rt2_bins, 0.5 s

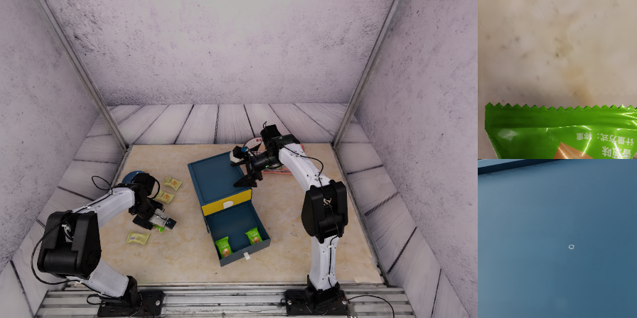R 375 -42 235, -9 85 -52, 99 12 4, 86. L 279 282 50, 7 -4 -100, -91 41 -9, 40. Camera -126 -58 892, 66 0 -75, 0 -100 -1

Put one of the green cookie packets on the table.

0 128 128 128 128 128 128 0 125 127 109 129 146 128 145
